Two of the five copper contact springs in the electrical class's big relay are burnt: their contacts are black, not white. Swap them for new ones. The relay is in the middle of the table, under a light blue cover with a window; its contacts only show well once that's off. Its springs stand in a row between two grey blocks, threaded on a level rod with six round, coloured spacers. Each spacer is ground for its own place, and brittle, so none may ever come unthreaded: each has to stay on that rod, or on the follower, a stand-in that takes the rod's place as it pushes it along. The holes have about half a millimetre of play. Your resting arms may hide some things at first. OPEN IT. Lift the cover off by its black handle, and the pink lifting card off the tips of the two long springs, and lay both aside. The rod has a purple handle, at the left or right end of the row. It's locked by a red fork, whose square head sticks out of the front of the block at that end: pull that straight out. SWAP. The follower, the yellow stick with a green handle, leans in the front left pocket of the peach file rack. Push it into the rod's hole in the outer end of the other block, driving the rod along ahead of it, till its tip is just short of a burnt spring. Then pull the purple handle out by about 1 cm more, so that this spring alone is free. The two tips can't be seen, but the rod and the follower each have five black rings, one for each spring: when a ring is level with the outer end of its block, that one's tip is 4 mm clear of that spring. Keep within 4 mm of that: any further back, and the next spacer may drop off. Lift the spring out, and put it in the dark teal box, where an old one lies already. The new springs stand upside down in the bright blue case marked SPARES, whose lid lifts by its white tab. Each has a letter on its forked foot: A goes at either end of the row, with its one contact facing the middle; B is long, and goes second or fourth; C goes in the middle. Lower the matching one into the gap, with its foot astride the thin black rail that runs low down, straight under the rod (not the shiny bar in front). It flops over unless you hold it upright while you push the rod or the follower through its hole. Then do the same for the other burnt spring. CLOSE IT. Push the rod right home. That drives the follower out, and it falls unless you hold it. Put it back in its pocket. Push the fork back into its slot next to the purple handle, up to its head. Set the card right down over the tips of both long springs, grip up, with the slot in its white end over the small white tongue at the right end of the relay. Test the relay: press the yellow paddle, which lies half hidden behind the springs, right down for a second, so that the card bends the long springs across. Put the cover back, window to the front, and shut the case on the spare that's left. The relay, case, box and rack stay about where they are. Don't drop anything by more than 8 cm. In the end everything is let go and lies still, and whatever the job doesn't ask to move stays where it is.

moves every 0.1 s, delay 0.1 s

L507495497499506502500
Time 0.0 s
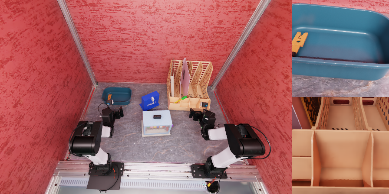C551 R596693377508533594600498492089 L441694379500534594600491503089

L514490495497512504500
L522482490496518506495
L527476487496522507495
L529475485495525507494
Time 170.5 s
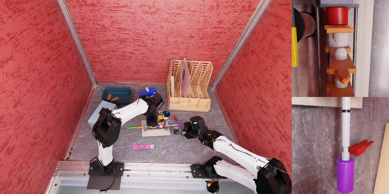C551 R564698343478575563495435575038 L512691345525597501507499400043

L500498499
hold
hold
L500501501499500501491
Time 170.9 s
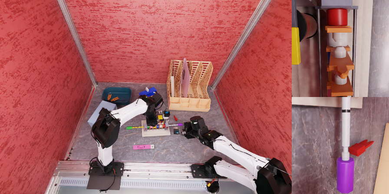C551 R564698343478575563495435575038 L512690345526597501507499400043

L500500502499500501491
L500500503500500501483
L501500505500500501488
L502500505500500501482
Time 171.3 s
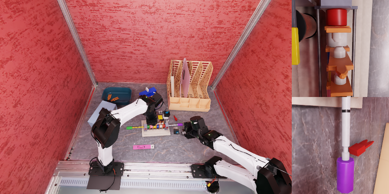C551 R564698343478575563495435575038 L513690345526597501507499400026

L502500505500501500488
L502500504500501501493
L502500504500501501495
L502501504500500501495
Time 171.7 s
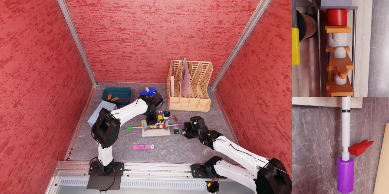C551 R564698343478575563495435575038 L513690345526597501507499400016

L502501504500500501495
L502502504500501501505
L501503503
L499492501499500501500
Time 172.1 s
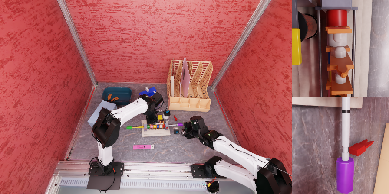C551 R564698343478575563495435575038 L513690345525597500507498400016

L496479498499500501500
L496470498
L495469497
L494464495
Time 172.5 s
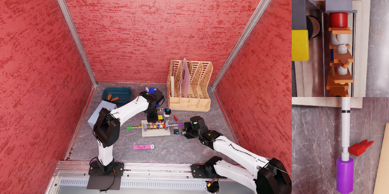C551 R564698343478575563495435575038 L513684346525597500507498400016

L494459494500500500500
L492450493501500499500
L490446491502500498500
L491452491502500498500
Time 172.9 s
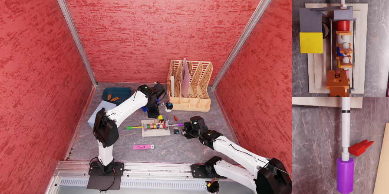C551 R564698343478575563495435575038 L514669347528596503507501400016

L493460492502501498500
L493477492
L494490493
L495500493
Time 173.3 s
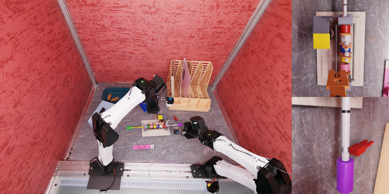C551 R564698343478575563495435575038 L513657346531595507507505400016

L496500495
L497500497
L498499497
L498499498
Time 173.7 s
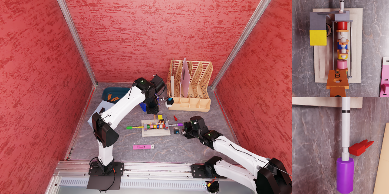C551 R564698343478575563495435575038 L513657345530595505507503400016

L499499498
L499499498
hold
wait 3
L499498499
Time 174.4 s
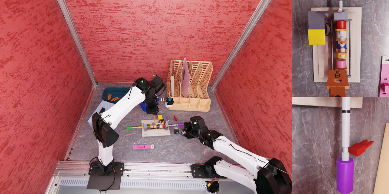C551 R564698343478575563495435575038 L512658345529595505507503400016

L500498500
hold
hold
hold
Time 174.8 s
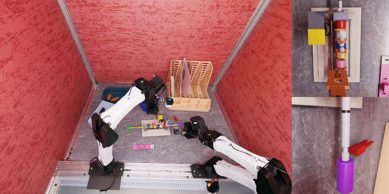C551 R564698343478575563495435575038 L512657344530595505507503400016

R496496504498504502500 L495502510503494498500
R491492509496507505500 L489504520506488496500
R485482517495511510500 L481506529508483494500
R480475521495513514500 L479504536510479493500
R483478516496512513500 L484502533510482494500
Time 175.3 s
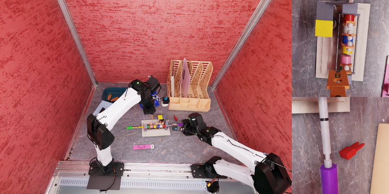C551 R561694347479575563502436577038 L507660348531594510516505401016

R481481516495513514500 L485502535511481494500
R479483516494514515500 L484504537511480493500
R482488513494512513500 L486503532509483494500
R479486516494513514500 L483502535510481494500
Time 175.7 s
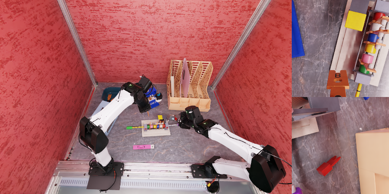C551 R555686355476573565519438576038 L500662355533592522533510406016

R477486518494514516500 L483502538511480493500
R480489514494512513500 L485502531510483494500
R478489516495512515500 L483501534510481493500
R476488518495513517500 L482500537512480492500
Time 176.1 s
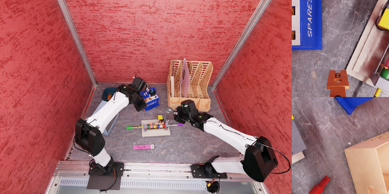C551 R548681361474571565535444575038 L494665362533589532549513414016

R479491516495511514500 L484499533510483494500
R475490519496512516500 L481499535511481494500
R472488521496513518500 L481499537512480493500
R475490518497511516500 L483500532510482494500
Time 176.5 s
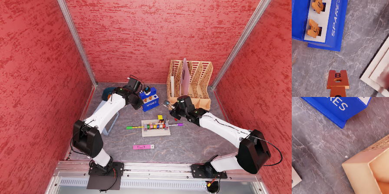C551 R542678368472570565550452572038 L488667369532585543563515423016

R472491521497512518500 L479499535511480493500
R469493522496513519500 L478497539513478492500
R463494526495514521500 L473504543513476492500
R462496526494515522500 L471508545512475492500
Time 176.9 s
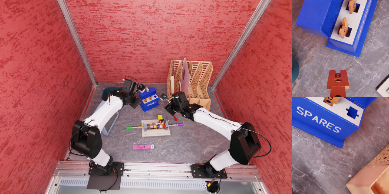C551 R534677375470568566564463567038 L482670376528580553576515436016

R473497518496512518500 L480504538511480494500
R472499518495512519500 L479504539511479493500
R468502520495513520500 L477507541511477493500
R461506524494514522500 L470511544511474492500
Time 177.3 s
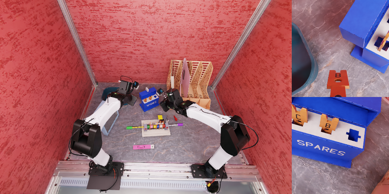C551 R526677382467566567577478560038 L475672385522574564587514453016

R459512523493513522500 L467512546512473492500
R470513522494511517500 L467510545513473492500
R480510521496508512500 L469507543513474492500
R487504516498505508500 L476504536512479494500
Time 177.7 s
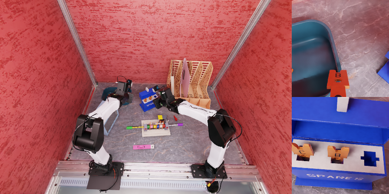C551 R516683390464565567586495551038 L465677396510567573597510478016

R492499510499503506500 L479501532511481494500
R494498506500502505500 L482499529510484495500
R496499504500502504500 L483499527509485495500
R496500503500501503500 L484499525508487496500
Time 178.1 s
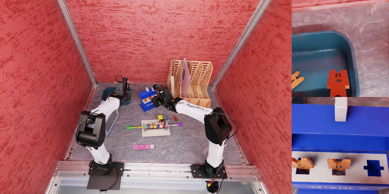C551 R515683391464565567587497549038 L461677402503563578599506491016

R496500503 L486497523508488497500
R496501502 L488495522508489498500
R497500502 L490495522507490498500
R498501502 L491496522507491497500
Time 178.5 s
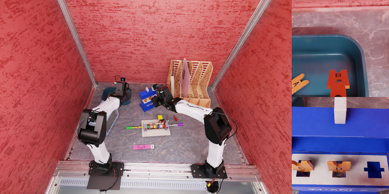C551 R514682392464564568588499548038 L458679404499561579600504498016

L491497522506492497500
L491497520506493497500
L493496518506494498500
L495495516506494499500
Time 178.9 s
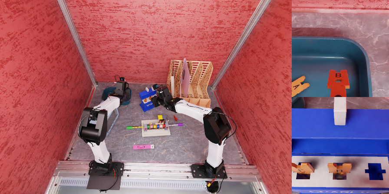C551 R514683392463564568588499548038 L457680407498560580600502502016

L496494515505495499500
L496495514505495500500
L497495514505496500500
L496496513504496500500
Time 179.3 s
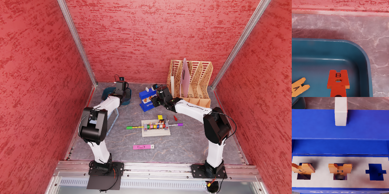C551 R514683392463564568588500548038 L457680407497560580600501503016

L497496511504497500500
L498496507503498500500
L499496504
L499498502
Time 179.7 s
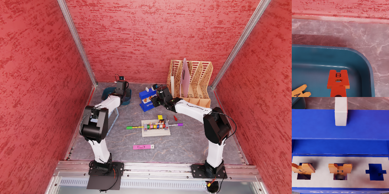C551 R514683392463564568588500548038 L456679410495557582600501506016

hold
hold
L500502499
L500502499
L500502499
L500502499
L500502499
L500502499
L500502499
L500502499
hold
hold
L501502499
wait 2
R496505506 L500517497
R491511512500500501500 L500531495498500500500
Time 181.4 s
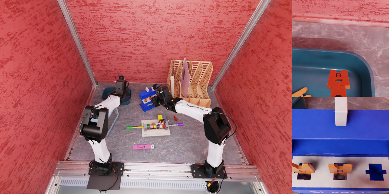C551 R514683392463563568588500548038 L456678411494556583600501506016

R492511511 L500530495
R492514511 L500533497
R492512511 L500525500
R491507512501499501500 L501520501504500499500
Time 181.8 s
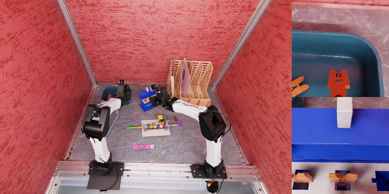C551 R511687395463564567587500548038 L456689409494560580600502506016

R493507512 L500519501
R495507510 L500515501503500499500
R496506510 L500512501
R497506508 L500510501
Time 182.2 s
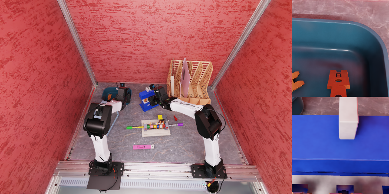C551 R509690399462564567587500549038 L456695409494559580600502506016

R497505507 L500510500
R497503505 L500508499
R498502504 L500505499501500500521
R499500503 L500503499500500500521
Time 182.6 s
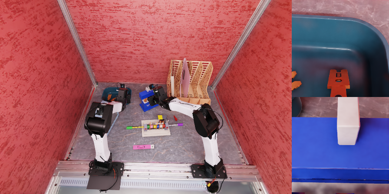C551 R508691400462564567587500549038 L456698409494558581600501506019

R500500502 L500504498500500500513
R500501502 L500504498
R500501502 L500504498
L500504498
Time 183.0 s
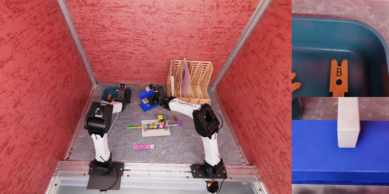C551 R508691401462564567587501549038 L456697409494558582600501506035

L500501499
L500498502501500500500
L501494504
L501494504
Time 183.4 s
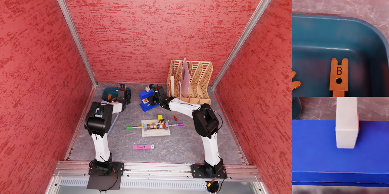C551 R508691401462564567587500549038 L456698409494558582600501506035

L501495503
L501494504
L501495503
L501494503
L501495503
L501495503
L501495503
L500495503
L500498501
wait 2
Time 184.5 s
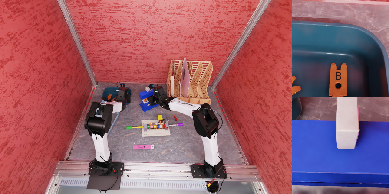C551 R508691401462563567587500549038 L456696410495556582600501506035

R500500500500501500481
R500500500500501500481
R500500500500501500490
R500500500500501500494
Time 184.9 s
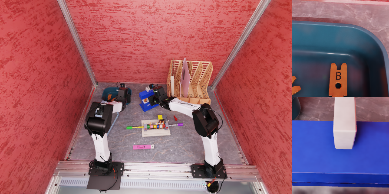C551 R508691401462563567587500549025 L456697410495557582600501506035

R500500500500501500494
R500500500500501500494
R500500500500500500504
hold
R502489497499500499500
R504478495498500499500
R504469494
R505463494
